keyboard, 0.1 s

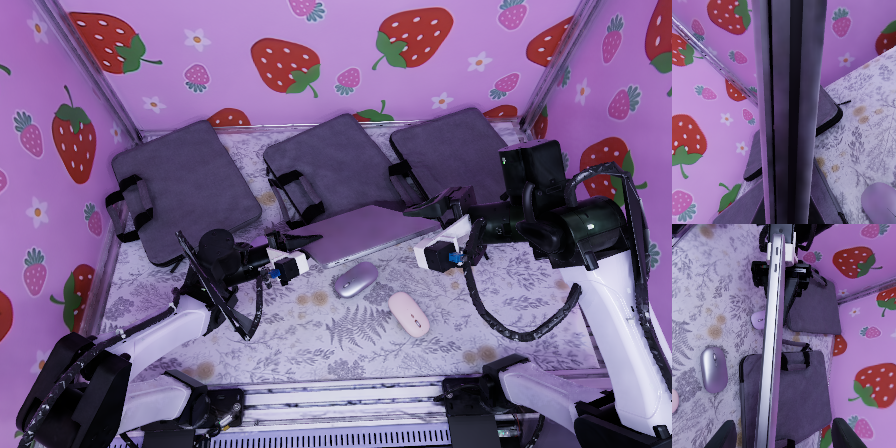R 119 554 301, -79 57 22, -30 -68 67, 57. L -48 684 346, 93 4 35, 24 66 -71, 14. Camera 910, -1 87 49, 100 2 0

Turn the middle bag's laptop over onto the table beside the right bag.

R> a1 L> f2 k1 x14
